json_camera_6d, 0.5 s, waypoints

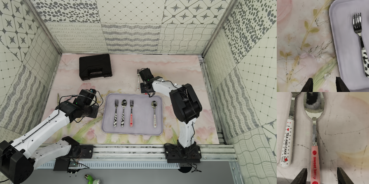R 63 -23 1037, -4 7 100, 99 -10 5, 45. L -260 103 873, 8 9 99, 98 20 -9, 34. Camera 929, 2 -48 -88
{"right": {"position": [0.063, -0.023, 1.037], "rotation": [-0.102, -0.992, 0.067, 0.994, -0.099, 0.048], "gripper": 0.045}, "left": {"position": [-0.260, 0.103, 0.873], "rotation": [0.208, -0.976, 0.071, 0.975, 0.201, -0.094], "gripper": 0.034}}

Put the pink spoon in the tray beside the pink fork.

{"right": {"position": [0.053, -0.026, 1.060], "rotation": [-0.113, -0.990, 0.080, 0.991, -0.107, 0.077], "gripper": 0.045}, "left": {"position": [-0.260, 0.103, 0.873], "rotation": [0.208, -0.976, 0.071, 0.975, 0.201, -0.095], "gripper": 0.033}}
